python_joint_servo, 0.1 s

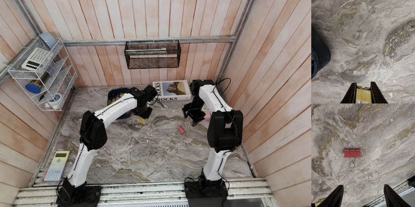R joints 2 105 91 -81 -8 62, 318 -269 137, -11 14 -98, -87 -49 2, 62. L joints -42 133 125 -71 -11 -14, 392 -2 102, 27 2 -96, -43 -89 -14, 20. Camera -142 -72 857, 64 -1 -77, -4 -100 -2
right.servo_j([0.041, 1.835, 1.596, -1.422, -0.131, 1.080])
right.gripper.move(0.062)
left.servo_j([-0.725, 2.325, 2.174, -1.233, -0.193, -0.246])
left.gripper.move(0.020)

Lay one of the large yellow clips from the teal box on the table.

left.servo_j([-0.801, 2.290, 2.104, -1.121, -0.171, -0.188])
left.gripper.move(0.007)
